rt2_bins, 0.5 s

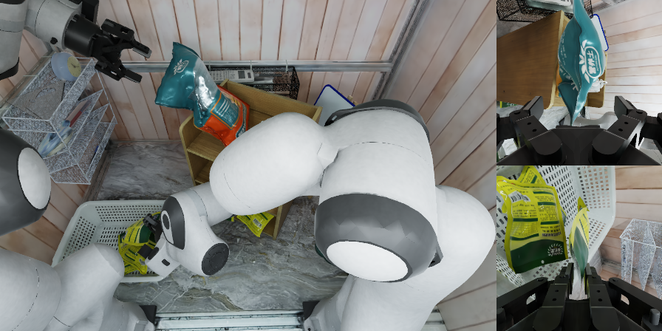R 240 225 175, 51 65 -56, 24 51 82, 13. L 474 193 542, -2 -84 -55, -18 -53 83, 85. Camera -120 -48 890, 63 -2 -78, -2 -100 0

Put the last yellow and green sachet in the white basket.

0 130 138 113 129 130 128 254 128 128 128 128 128 128 0
